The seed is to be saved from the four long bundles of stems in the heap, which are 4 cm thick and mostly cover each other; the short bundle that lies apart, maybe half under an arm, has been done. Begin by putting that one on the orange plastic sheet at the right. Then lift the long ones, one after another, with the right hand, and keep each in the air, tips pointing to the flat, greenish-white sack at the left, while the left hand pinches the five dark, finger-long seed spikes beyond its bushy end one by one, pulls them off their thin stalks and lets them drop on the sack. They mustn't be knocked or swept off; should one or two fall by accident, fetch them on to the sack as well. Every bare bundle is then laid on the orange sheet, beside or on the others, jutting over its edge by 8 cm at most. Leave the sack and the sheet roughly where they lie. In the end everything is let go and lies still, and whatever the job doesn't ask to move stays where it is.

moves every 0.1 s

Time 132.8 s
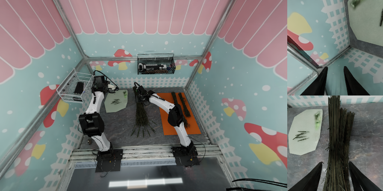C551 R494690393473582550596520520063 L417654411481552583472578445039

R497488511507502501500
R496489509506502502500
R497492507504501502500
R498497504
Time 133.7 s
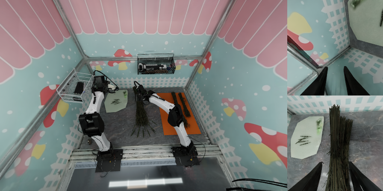C551 R493687396473579555596520519063 L417654411481552583472579445039

R488524506500498500500
R488525506
R490525505
R493520505
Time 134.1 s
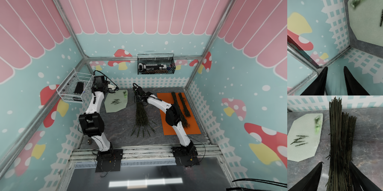C551 R490694398473579555596519519063 L417654411481552583472579445039

R494518506
R497515504
R498517503499499499494
R499516502498499499494
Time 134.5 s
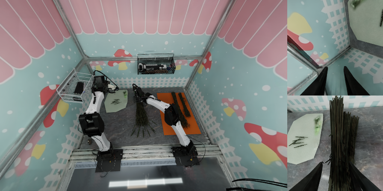C551 R489698399472578556596520520060 L417654411481552583472579445039

R500515502
R500513503
R499510504
R498509504
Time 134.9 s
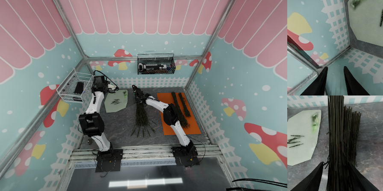C551 R488702400473579555596519520058 L417654411481552583472579445039

R498507504
R499504503
R499502502
R499501501
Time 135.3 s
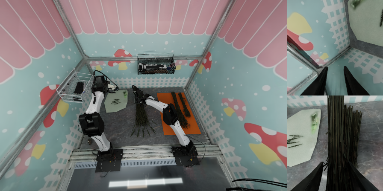C551 R488703400473579555596519520058 L417654411481552583472579445039

hold
hold
R500501502
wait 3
R500501501500499500460
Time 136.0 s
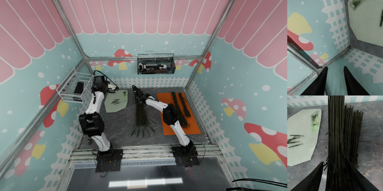C551 R488703401472579554596520520049 L417654411481552583472579445039

R500501501500499500460
R500501499500499500461
R500500498500499500463
R500500498500499500463
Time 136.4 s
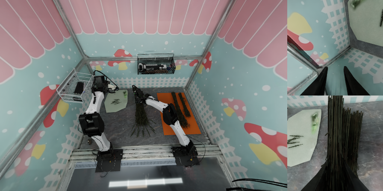C551 R488704401472579554596520521037 L417654411481552583472579445039

R500500499500500499463
R500491499
R500480499
R501471499
R502464498
R504473497
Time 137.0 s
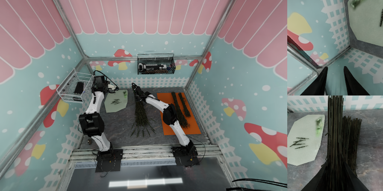C551 R486695402470578556595521522037 L417654412481552583472579445039

R505487495
R506500494497501498490
R506502494497501498490
R505500496
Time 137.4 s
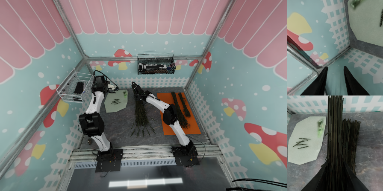C551 R487694402471578555595520522037 L417654412481552583472579445039

R504500496
R503500496
R502498497
R502497499
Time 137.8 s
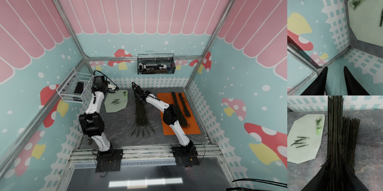C551 R487695401472579554596519522037 L417654412481552583472579445039

R501497500
R501496500
R500496500
R501496500
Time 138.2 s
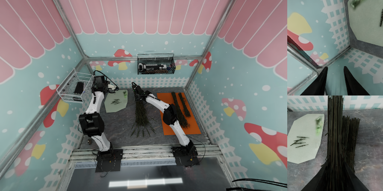C551 R488695401472580554596519521037 L417654412481552583472579445039

R500496500
R500496500
R500494501
R500494501
R504489499501507504490
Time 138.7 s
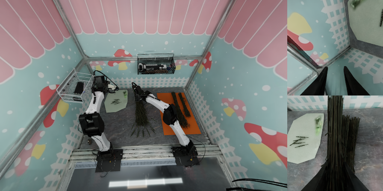C551 R488696401473580553596519520037 L417654412481552583472579445039

R508484497500514508490
R517479499501521510490
R520471503503525512490
R525469509505527512490
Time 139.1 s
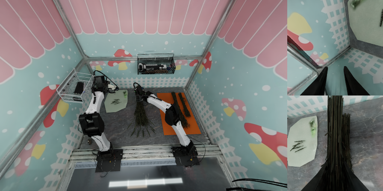C551 R493695398477581555597524505037 L417654412481552583472579445039

R531472513506529511490
R538478517506529508490
R544483520506530506490
R534486518506522504490
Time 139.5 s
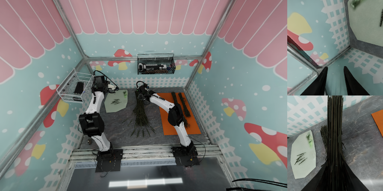C551 R503689401489577562592531478037 L417654412481552583472579445039

R535488518506522504490
R536487518506522504490
R531487516505519503490
R535486519506520503490
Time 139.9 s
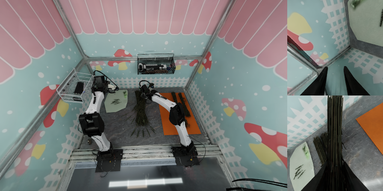C551 R513689406499576565586534462037 L417654412481552583472579445039

R540487520506521502490
R535487517505519502490
R538488519506520502490
R539488520506522503490
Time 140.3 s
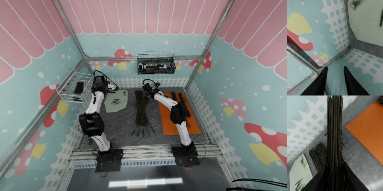C551 R522688410509574567578537449037 L417654412481552583472579445039

R530488518506518502490
R531489521508520503490
R532495523508522503490
R531500524509524504490
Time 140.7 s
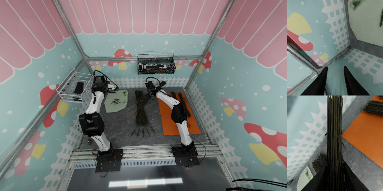C551 R533683416519569570563546437037 L417654412481552583472579445039

R529504526511525505490
R522507524512525506490
R515507523515524507490
R505502522518522508490
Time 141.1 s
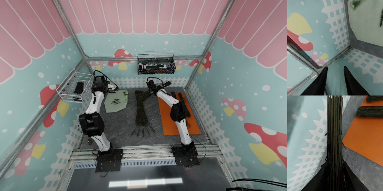C551 R539683421529565571547555431037 L417654412481552583472579445039

R499499520521521508490
R492495518523519509490
R484493516525518509490
R477492512527516508490
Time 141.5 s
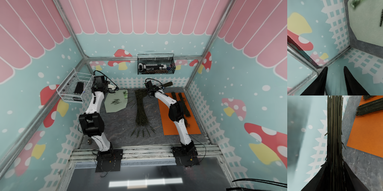C551 R538682425537554576530570435037 L417654412481552583472579445039

R474492511528516508490
R472492508528515508490
R471492507529514508490
R472491505528513507490 L508497502499501500500
